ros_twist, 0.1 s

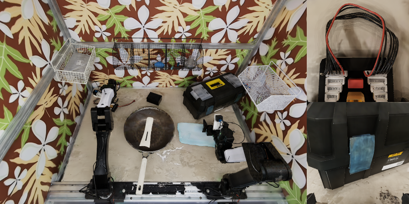R 359 -298 110, 97 -3 -23, -1 -100 9, 95. L 560 421 16, 17 48 -86, 94 -34 0, 95. Camera -116 69 887, 63 0 -78, 0 -100 0

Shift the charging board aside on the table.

right_twist: {linear: {x: 0.000, y: 0.000, z: 0.000}, angular: {x: 0.00, y: 0.00, z: 0.00}}
right_gripper: {position: 0.095}
left_twist: {linear: {x: 0.000, y: 0.000, z: 0.000}, angular: {x: 0.00, y: 0.00, z: 0.00}}
left_gripper: {position: 0.091}
